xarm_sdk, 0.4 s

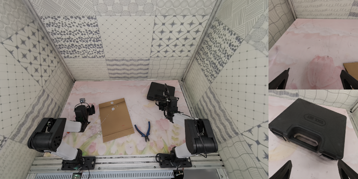R 396 -307 101, 82 -5 -57, 4 -99 15, 85. L 377 337 83, 87 26 -42, 23 -97 -11, 93. Camera -110 -42 874, 64 -1 -77, -2 -100 0
right.set_servo_cartesian([396.2, -306.6, 100.9, 165.3, -54.1, 14.4])
right.set_gripper_position(771)
left.set_servo_cartesian([376.9, 337.3, 83.3, -165.0, -64.1, -0.2])
left.set_gripper_position(850)

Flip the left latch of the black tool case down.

right.set_servo_cartesian([411.2, -294.7, 89.3, 162.7, -31.7, 34.5])
right.set_gripper_position(616)
